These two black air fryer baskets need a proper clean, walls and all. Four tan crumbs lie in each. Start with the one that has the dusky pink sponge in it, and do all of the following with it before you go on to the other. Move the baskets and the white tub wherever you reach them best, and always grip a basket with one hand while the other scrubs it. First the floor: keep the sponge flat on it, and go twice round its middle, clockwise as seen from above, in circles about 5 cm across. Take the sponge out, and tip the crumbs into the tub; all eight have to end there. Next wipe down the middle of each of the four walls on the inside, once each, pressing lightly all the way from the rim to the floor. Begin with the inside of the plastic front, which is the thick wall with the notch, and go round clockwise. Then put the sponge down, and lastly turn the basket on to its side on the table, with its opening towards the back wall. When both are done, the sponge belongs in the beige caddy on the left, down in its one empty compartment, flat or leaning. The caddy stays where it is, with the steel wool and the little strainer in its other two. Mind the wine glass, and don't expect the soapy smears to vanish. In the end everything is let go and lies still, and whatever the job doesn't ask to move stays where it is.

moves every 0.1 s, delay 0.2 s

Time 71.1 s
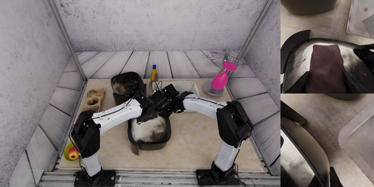C550 R527699379463590523565508575011 L505682365497590542598494520053

L500499506502499499490
L499498512504498499490
L499500515505497499490
L499502516506497499490
L499510515506497499490
L498519513505497500490
L496528510504497501490
L494533508503497502490
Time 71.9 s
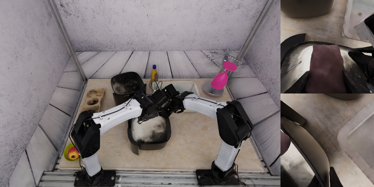C550 R528699379464590523566508574011 L507682367501589546597489520053

R498500499 L494535507503497502490
R498500499 L496535508504497501490
R498500499 L497537508504497501490
R498500499 L498538508504497501490
R498500499 L498537507503497502490
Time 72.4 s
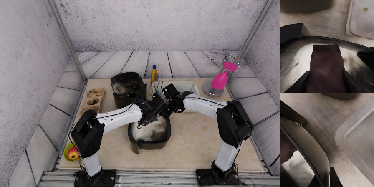C550 R528699380464590523567508574011 L507693366501588547597489520053

R498500498 L497536505503497503490
R499501498 L497532503502497503490
R499501498 L495530501501497503490
R499501498 L494527497500497503490
R499501498 L493526493498498504490
